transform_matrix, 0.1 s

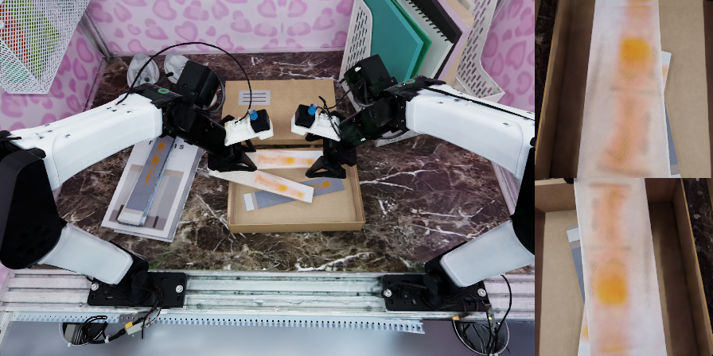R 256 -62 139, 1 67 -74, 100 -5 -4, 88. L 250 68 136, 3 -64 -77, -100 -8 2, 42. Camera -119 1 713, 49 5 -87, 2 -100 -4
right matrix: 0.061 0.998 0.008 0.256 0.737 -0.050 0.674 -0.062 0.673 -0.035 -0.738 0.139; gripper: 0.088
left matrix: 0.072 -0.997 0.032 0.250 -0.768 -0.076 -0.636 0.068 0.636 0.021 -0.771 0.136; gripper: 0.042

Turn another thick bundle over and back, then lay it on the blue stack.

right matrix: 0.046 0.999 0.029 0.251 0.773 -0.054 0.633 -0.082 0.633 -0.007 -0.774 0.131; gripper: 0.089
left matrix: 0.051 -0.998 0.030 0.247 -0.765 -0.058 -0.642 0.080 0.642 0.009 -0.766 0.137; gripper: 0.025
